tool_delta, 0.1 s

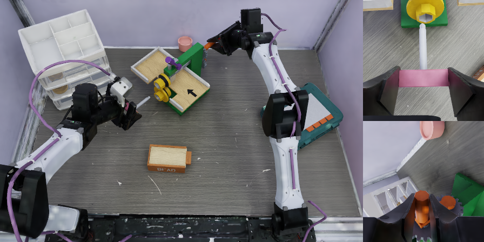R 116 809 780, -45 60 66, 43 80 -42, 18. L -155 829 512, 65 43 63, 69 2 -73, 64. Camera 980, 0 87 49, 100 0 0

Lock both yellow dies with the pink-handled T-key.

R498500501500499500485 L488508498484498464487
